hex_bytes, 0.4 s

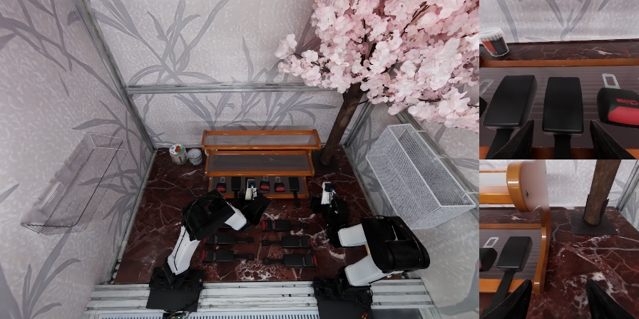R 350 825 466, -1 35 94, 100 0 1, 64. L 39 863 506, -2 37 93, 100 2 1, 62. Camera 905, -1 77 63, 100 1 0

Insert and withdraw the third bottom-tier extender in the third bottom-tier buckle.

8008008008008008004FB844BAA6E981182285A561
